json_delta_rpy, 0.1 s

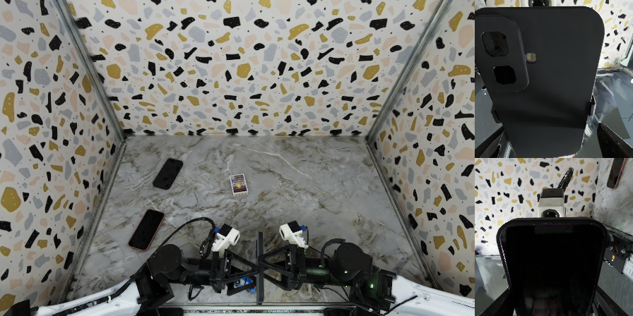R 72 -8 262, 10 99 -3, -1 -3 -100, 74. L 49 18 266, -10 -99 9, -2 10 100, 85. Camera -138 62 889, 65 -1 -76, 0 -100 1

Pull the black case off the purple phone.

{"right": {"position": {"x": 0.1, "y": -0.4, "z": 0.5}, "grip": 0.60}, "left": {"position": {"x": 0.7, "y": 2.1, "z": -0.2}}}
